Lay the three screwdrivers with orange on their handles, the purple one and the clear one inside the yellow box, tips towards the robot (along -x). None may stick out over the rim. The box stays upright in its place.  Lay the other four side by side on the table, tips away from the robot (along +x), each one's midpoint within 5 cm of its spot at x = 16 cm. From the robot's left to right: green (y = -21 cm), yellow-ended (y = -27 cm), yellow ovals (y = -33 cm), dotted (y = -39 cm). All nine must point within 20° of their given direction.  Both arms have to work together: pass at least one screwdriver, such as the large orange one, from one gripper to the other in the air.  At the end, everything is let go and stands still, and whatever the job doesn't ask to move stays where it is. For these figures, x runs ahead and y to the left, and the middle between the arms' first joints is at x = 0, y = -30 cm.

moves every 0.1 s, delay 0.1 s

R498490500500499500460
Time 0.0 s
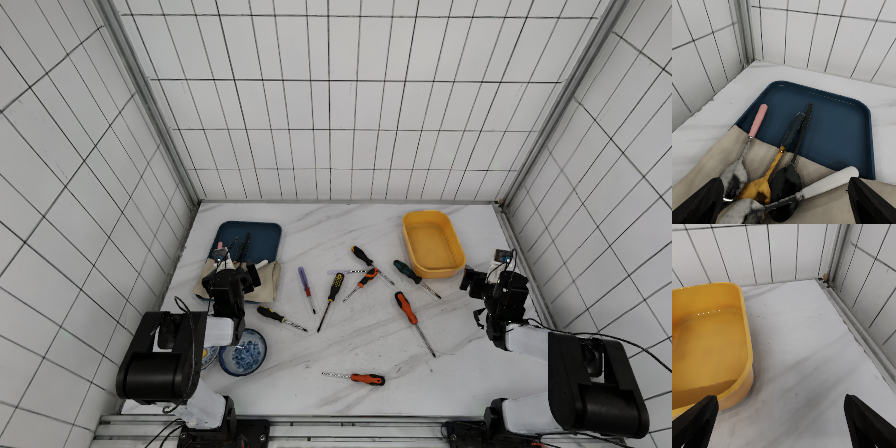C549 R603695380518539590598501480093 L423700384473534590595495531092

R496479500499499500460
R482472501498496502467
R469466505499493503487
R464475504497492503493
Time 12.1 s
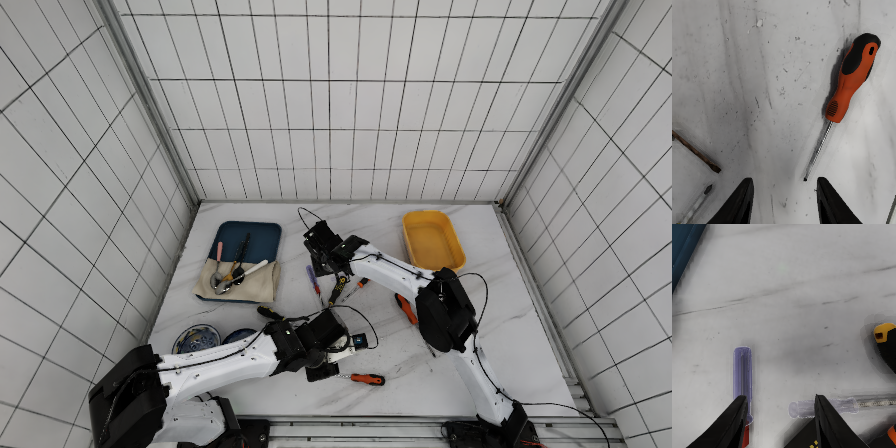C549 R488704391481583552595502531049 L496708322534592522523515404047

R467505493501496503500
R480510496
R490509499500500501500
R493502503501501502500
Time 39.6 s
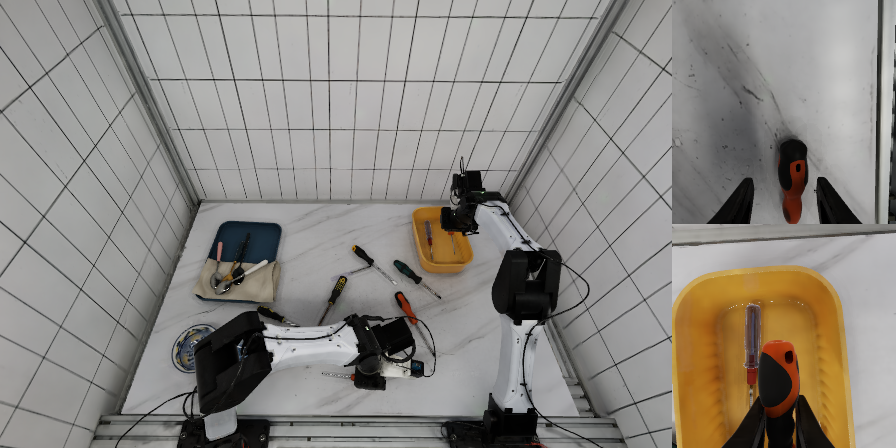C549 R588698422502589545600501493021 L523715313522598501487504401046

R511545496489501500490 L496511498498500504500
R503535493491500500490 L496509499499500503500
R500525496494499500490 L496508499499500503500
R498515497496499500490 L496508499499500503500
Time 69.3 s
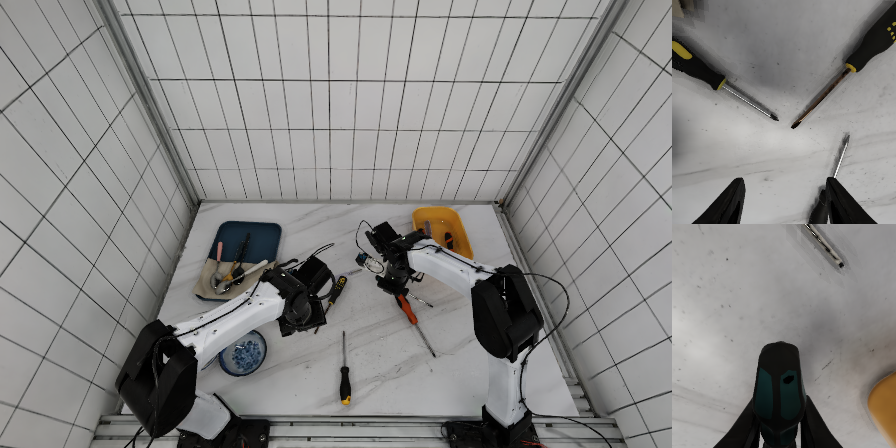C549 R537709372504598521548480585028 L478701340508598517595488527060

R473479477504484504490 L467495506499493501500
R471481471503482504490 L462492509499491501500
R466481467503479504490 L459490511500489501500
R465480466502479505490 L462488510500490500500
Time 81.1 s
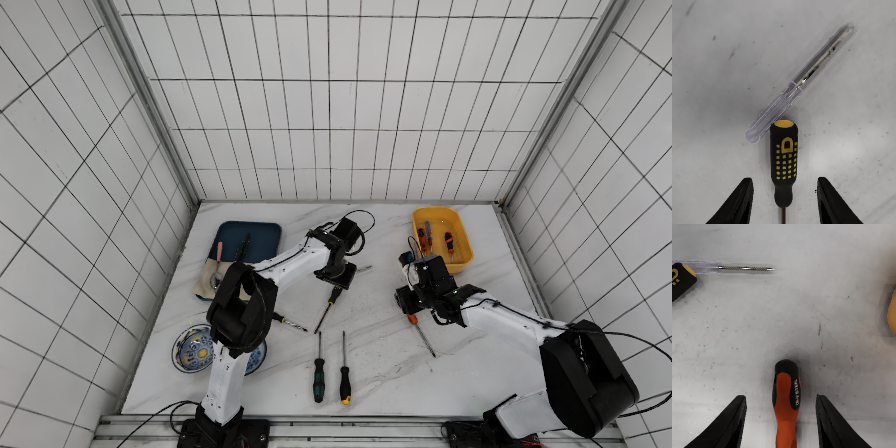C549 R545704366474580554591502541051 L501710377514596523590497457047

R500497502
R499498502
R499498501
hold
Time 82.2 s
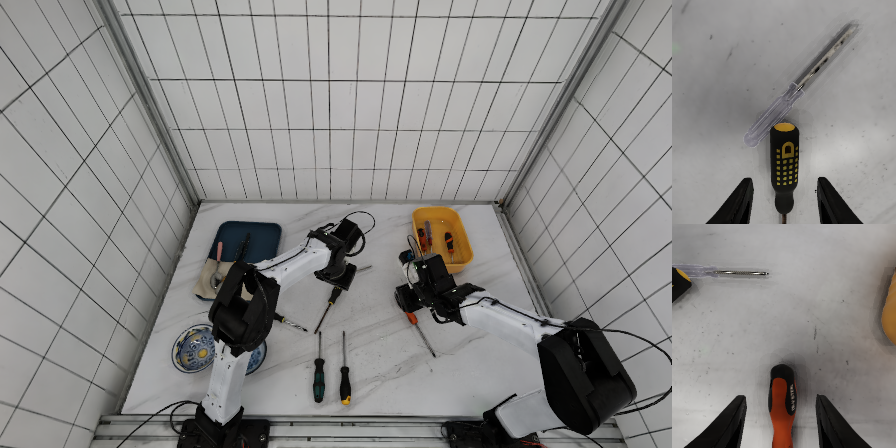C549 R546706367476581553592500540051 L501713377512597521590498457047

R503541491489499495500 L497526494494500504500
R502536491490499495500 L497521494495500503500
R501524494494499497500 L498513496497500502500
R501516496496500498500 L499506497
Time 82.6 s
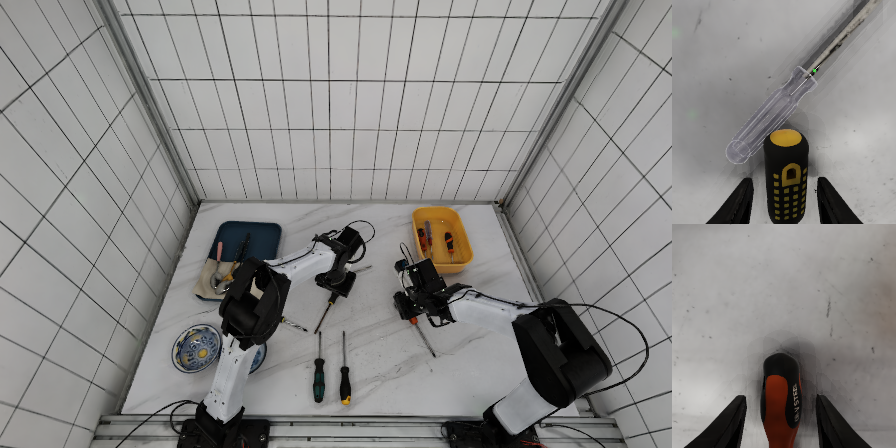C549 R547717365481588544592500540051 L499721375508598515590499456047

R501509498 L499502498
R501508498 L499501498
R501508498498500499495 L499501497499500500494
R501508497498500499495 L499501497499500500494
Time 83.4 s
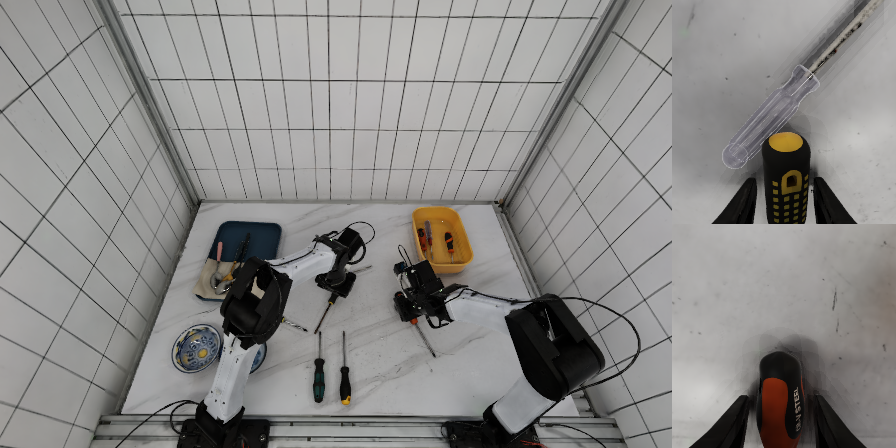C549 R547720364482589542592500540047 L499722375508599515590499456042

R501502498499500500460 L499501498499500500460
R501502498499500500460 L499501498499500500460
R501502498499500500471 L499501498499500500476
R500502498499499500471 L499501498499500500476
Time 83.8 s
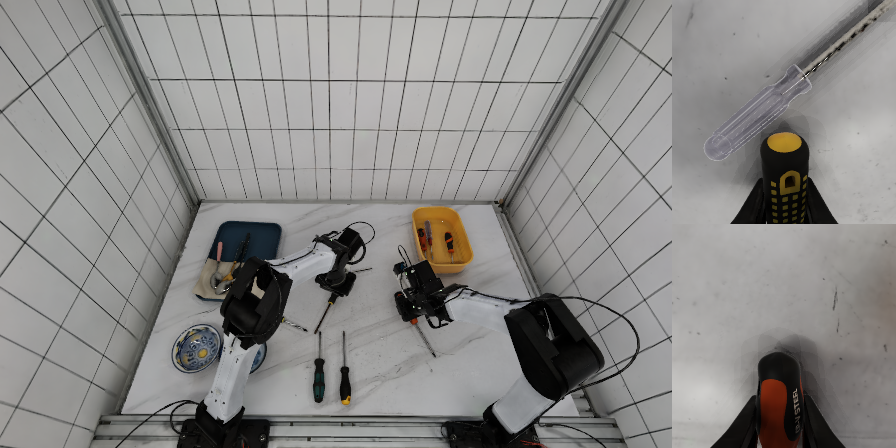C549 R547720365482589542592500540030 L500722375508599515590499456025

R500501498499499500471 L499501498499500500476
R499491500502499501490 L500490500501500499490
R498480501505500503490 L501480501504500497490
R497460505510500506490 L504461501508501495490
R497440510515501508490 L508442501511503492490
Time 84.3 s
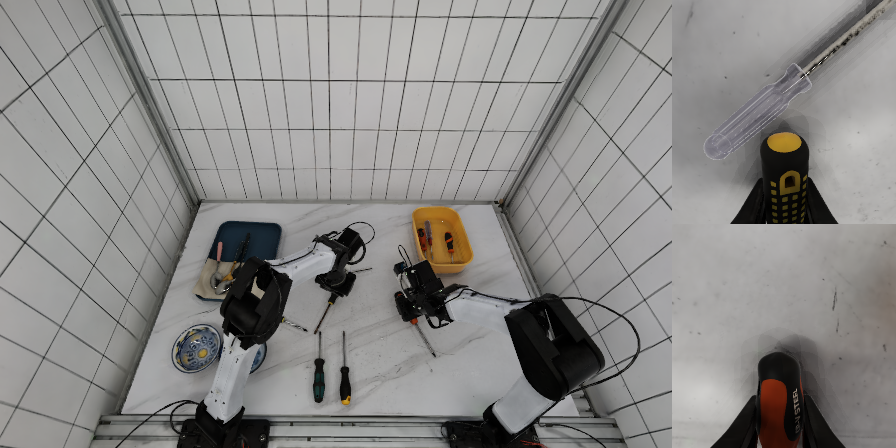C549 R547719365482588543592500540030 L499722375508599515590499456026

R502436518515504507490 L516441494511508492490
R507444523511506504490 L521450485509513493490
R512452528508508502490 L523467474505517496490
R511465521505507501490 L515483478502513498490
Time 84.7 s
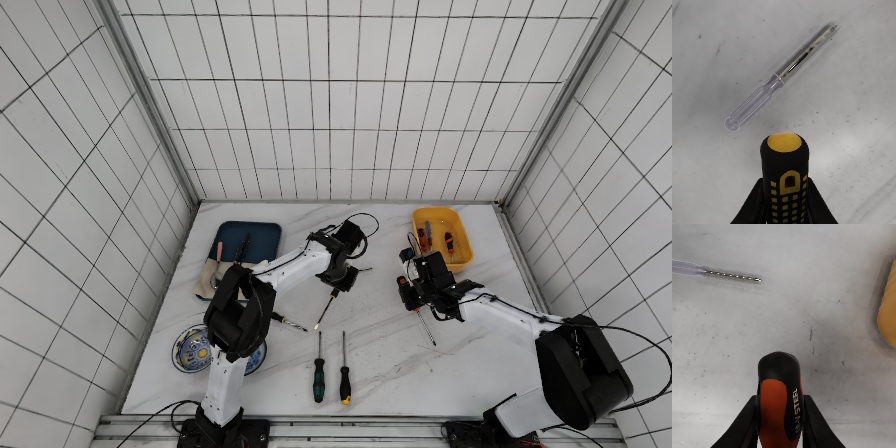C549 R547703370478581555593500538030 L503708373515596523586498450026

R514472523504507500490 L514489478501513499490
R518475526502508499490 L514489478502514499490
R522473535502510499490 L517486474502516499490
R516479527502507499490 L515484481503513498490
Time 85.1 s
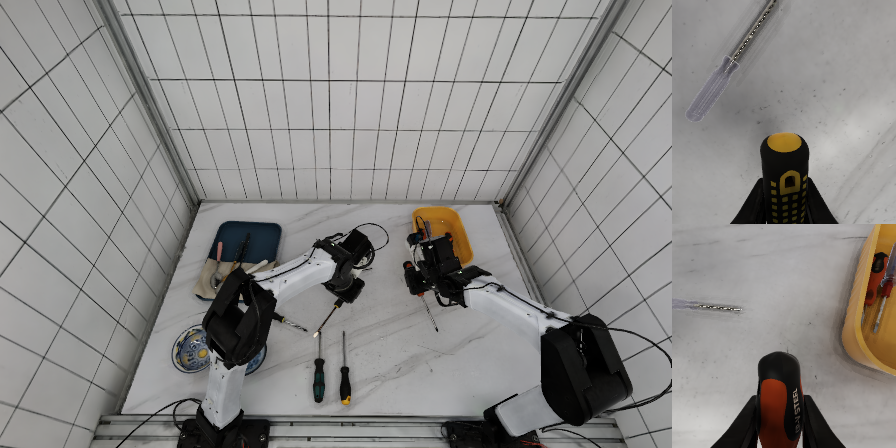C549 R551696377482579558595499531030 L506709364516597518579498438026

R516484527501506499490 L516484481502514498490
R519488528500506498490 L515486480502514498490
R521487536501507498490 L517488474501516499490
R524485540502507498490 L520489468501519499490
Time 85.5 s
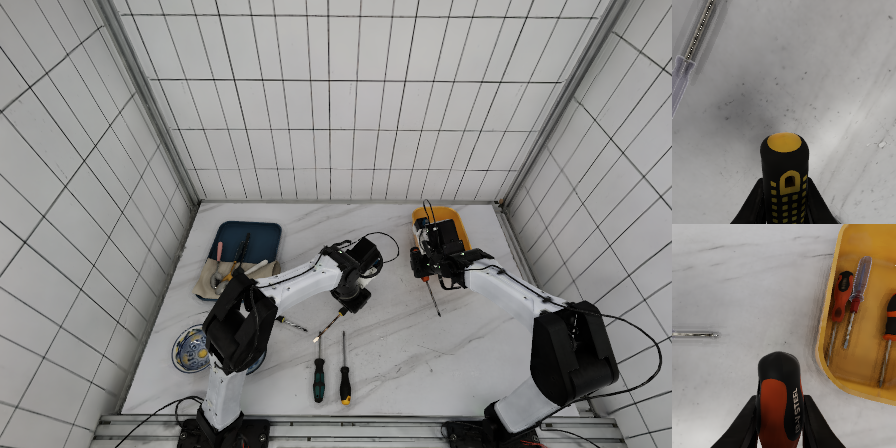C549 R557693387487579559597498523030 L511708357517597515569499428026

R524486539502506497490 L521488467500520499490
R521487536501505497490 L519488471500518498490
R522489535501505497490 L519488470500519498490
R523490536501505497490 L520489467500521499490
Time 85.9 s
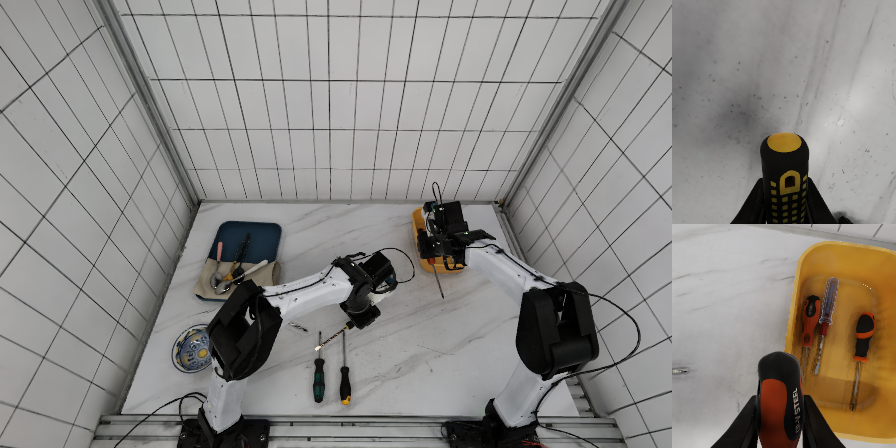C549 R564691399493579560599497516030 L516709347518598509554498416026

R519491529501504498490 L517489471500518499490
R520491530501504497490 L518490468500520499490
R520491531500504497490 L520490467499521498490
R516490526501503498490 L517490474500517498490
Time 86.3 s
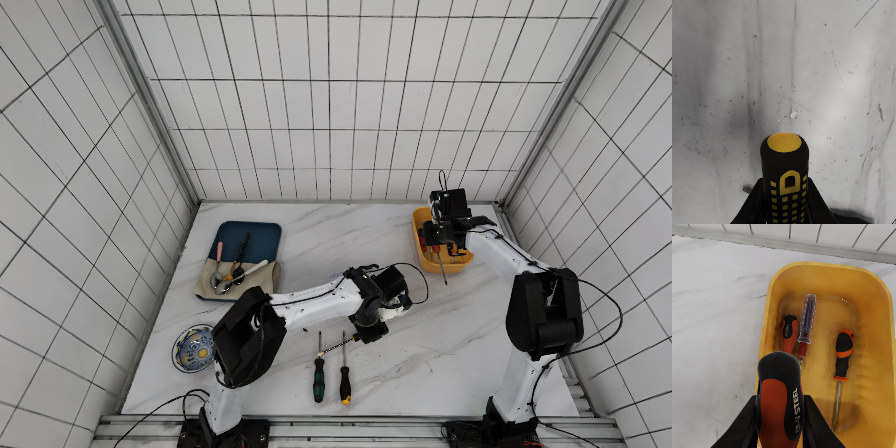C549 R570690409497580560599496511030 L521709337517598504537497407026

R518491525501504498490 L519491471499519498490
R518492523500504497490 L521492469499520499490
R514491521500503497490 L519492475499517498490
R515493521500503497490 L523494471498519498490
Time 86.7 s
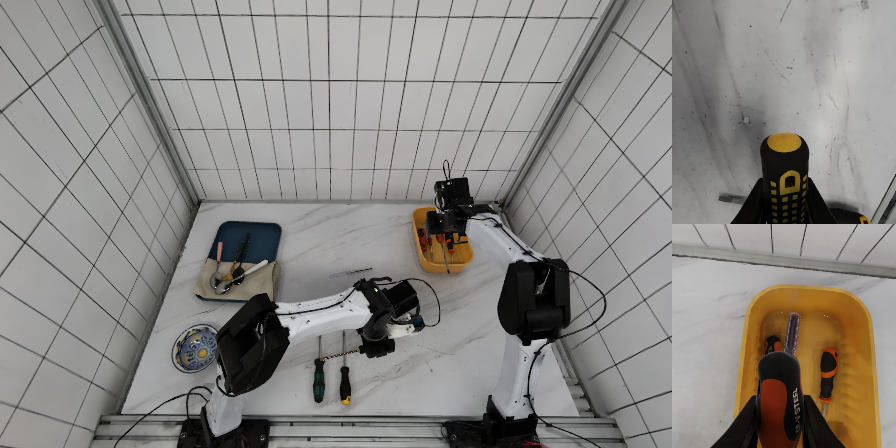C549 R575689418500580560600494507030 L525709327516599499518496402026

R516495520499503498490 L523497469498520499490
R514495517500503498490 L520497475498516499490
R515496518500503498490 L520497473498517499490
R515496518500503497490 L519496474498516499490
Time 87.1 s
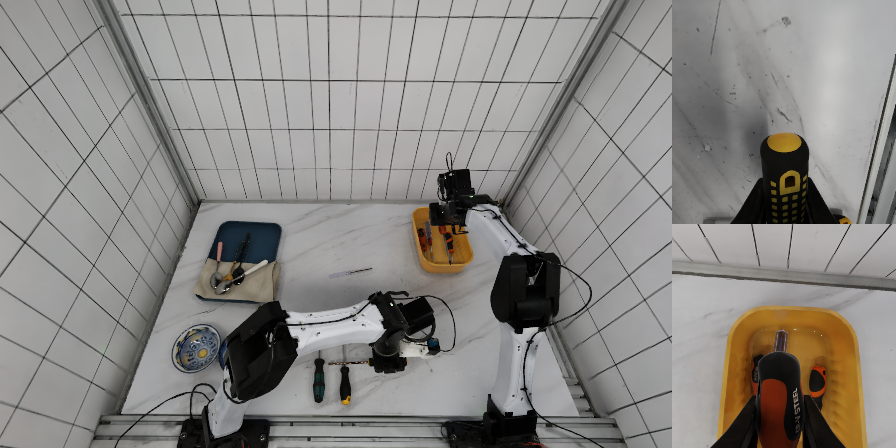C549 R579690425503580560600493504030 L531710318515599495500494400026

R515495523500503497490 L518496479498514499490
R517496522500503497490 L516496481498512499490
R513497512 L510495488498508499490
R512499509 L507495495501520497490
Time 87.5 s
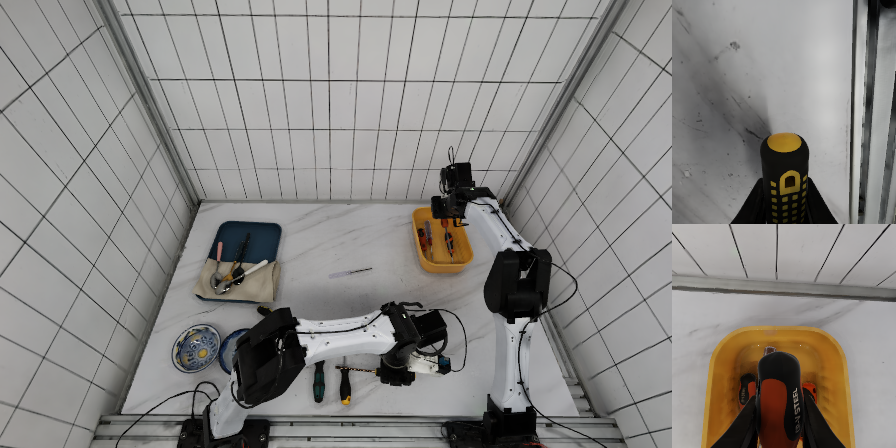C549 R582690432506580560600492501030 L535710311513599491487493401026

R510499508 L506494498503530496490
R508497510 L507494498503533495490
R508499509500501499490 L507494498505541494490
R508499507 L507494499506548494490
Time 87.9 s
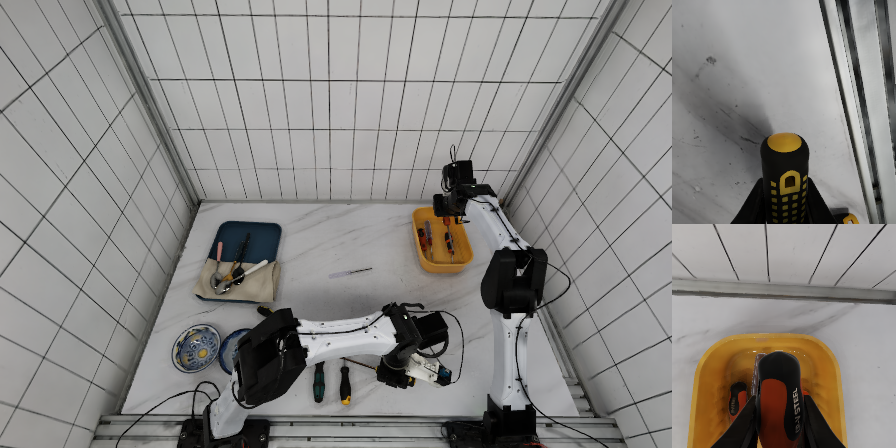C549 R585691435507580559600491500030 L534710311512599490463496407026

R507498508501501499490 L507494498506551493490
R506500506 L507494499507561492490
R505501505 L507494499509570492490
R504500504 L507494499509571492490
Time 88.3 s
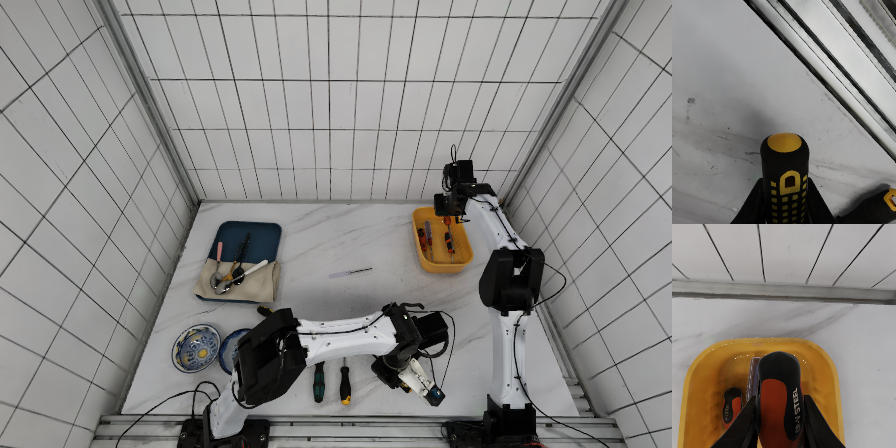C549 R586693436507581558600491499030 L535710311512599490423503436026

R504499504 L507495499508569492490
R504498504 L507495499506549493490
R504498504 L507495498503531495490
R503498504 L506495498501516497490
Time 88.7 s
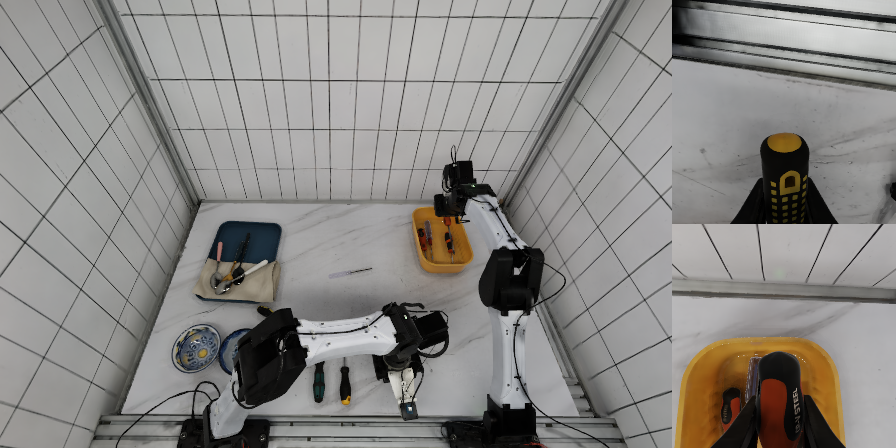C549 R586693436508581558600491499030 L535710311511599490401510490026

R503498504 L507495498500509497490
R503499504 L507495498500505498490
R502499503 L507495498500503498490
R501500502 L506496498
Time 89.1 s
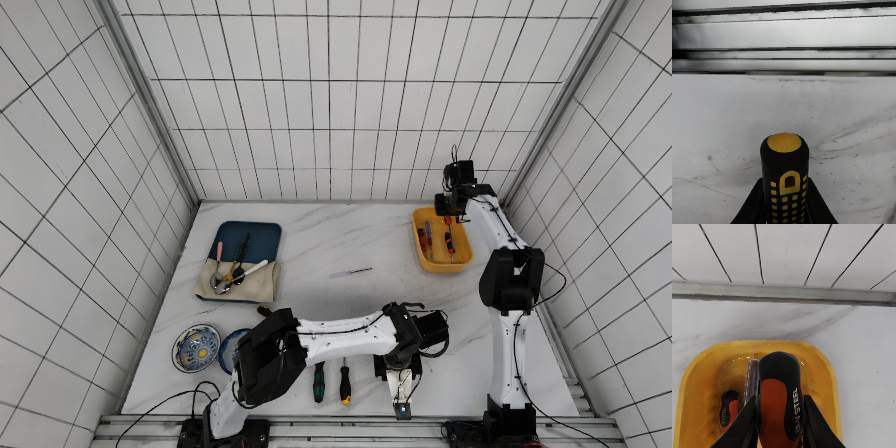C549 R587693437508580559600491499030 L536709311511599490401512500026

L502498498
L500500498
hold
hold
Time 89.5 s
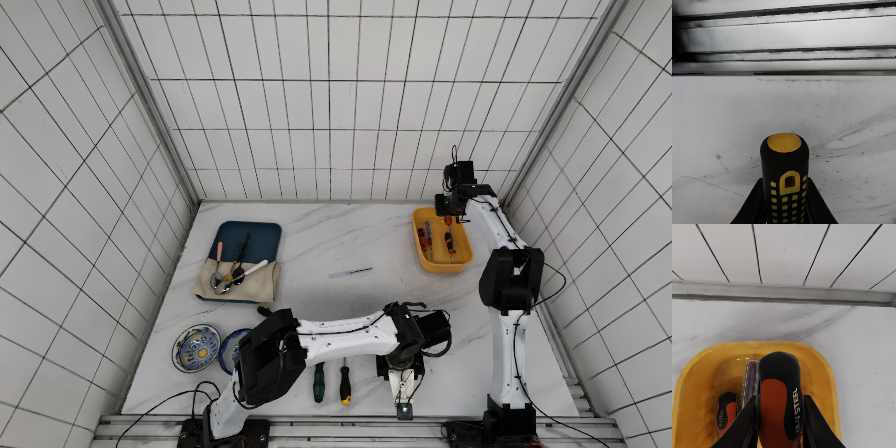C549 R587693437508580559600490499030 L537709311513599490401513501026

R499498500
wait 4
R500514500497500502490 L500503500499499501490
R501529499494499504490 L499507499499499502490
R500528499494499504490 L499507500
R500534498493499505490 L498510500499499503490
R498533497493499507490 L498510499499499503490
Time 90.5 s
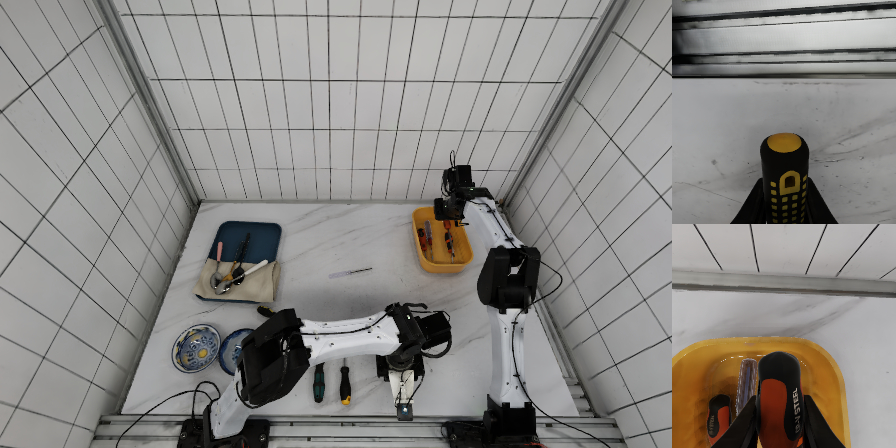C549 R588700437508583555600491499030 L537710310511599489401511501026

R497531497493498507490 L498512499499499503490
R496532496493498508490 L497512499499499503490
R496521496495499507490 L497512499499499503490
R496509496497499505490 L497513499498499503490
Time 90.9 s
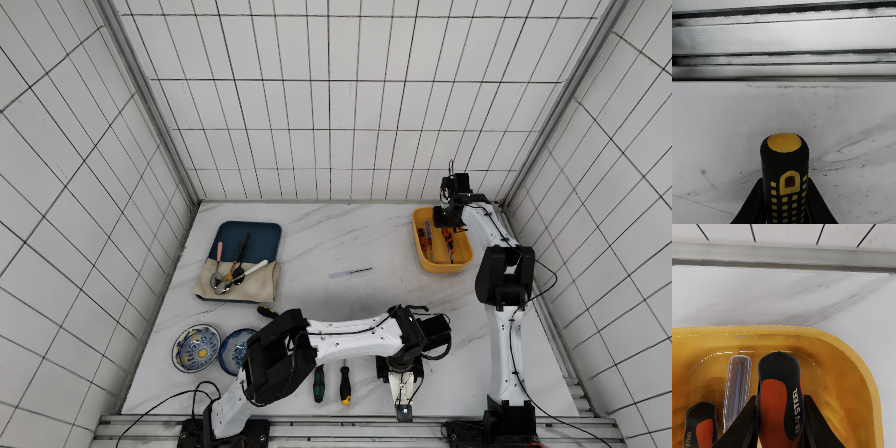C549 R588711436504586550600495500030 L536713310508599488400508501026

R495501498499499504490 L497514499498499504490
R495500498499499504490 L497514499499500504490
R496500498499499503490 L497512500499499503490
R496500498499500503490 L497509500499499503490
